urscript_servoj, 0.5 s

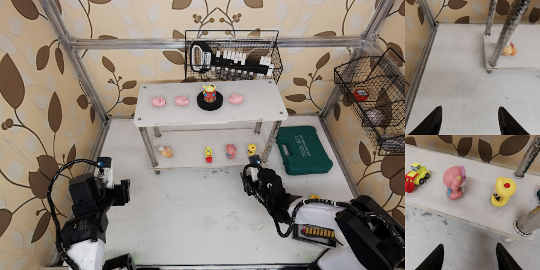R joints 34 87 29 29 16 3, 347 -124 94, 85 24 -46, 31 -95 7, 60. L joints 16 40 42 -41 13 10, 246 336 216, 81 0 -59, 0 -100 0, 65. Camera -117 51 882, 64 1 -77, -1 -100 -2
servoj([0.5850, 1.5199, 0.5029, 0.5079, 0.2792, 0.0581]) # right
rq_move(91) # right
servoj([0.2759, 0.6924, 0.7273, -0.7099, 0.2271, 0.1753]) # left
rq_move(78) # left

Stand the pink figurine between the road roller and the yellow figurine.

servoj([0.1519, 1.0573, 0.2438, 0.1100, -0.2254, -0.3058]) # right
rq_move(100) # right
